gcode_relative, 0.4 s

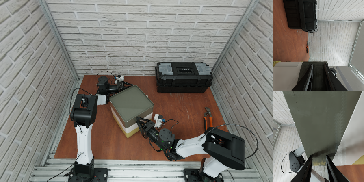R 238 41 185, 72 69 -2, -2 -2 -100, 31. L 480 92 191, 15 -99 0, 0 0 100, 30. Camera -122 59 880, 64 0 -77, 1 -100 1

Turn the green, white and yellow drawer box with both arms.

T1 G91 G1 X18.0 Y-62.4 Z-0.5 A-0.1 B0.0 C6.5 S29.9
T2 G91 G1 X-19.6 Y64.3 Z-1.8 A0.0 B0.2 C6.4 S29.8
